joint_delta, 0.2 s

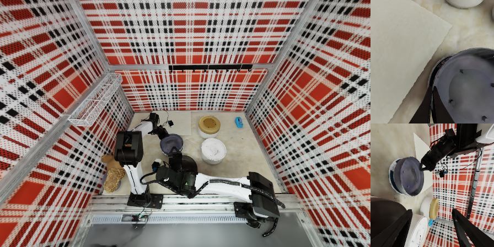R joints 82 112 84 -13 61 -47, 216 149 203, 92 22 -33, 34 -1 94, 73. L joints 3 113 78 -38 28 52, 427 248 59, 27 -45 -85, -81 -59 5, 4. Camera -49 62 796, 64 6 -77, 8 -100 -1

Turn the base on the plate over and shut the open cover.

R500498498498495501502 L484434581314435346496
